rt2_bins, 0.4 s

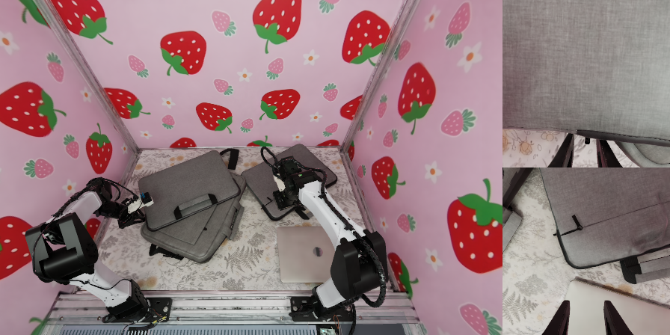R 327 -199 150, 29 9 -95, 32 -95 1, 35. L 313 381 62, 21 -34 -92, -86 -51 -1, 23. Camera -92 -88 879, 63 1 -78, 0 -100 -2

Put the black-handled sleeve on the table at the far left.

0 128 128 128 128 128 128 156 130 129 129 130 126 128 94
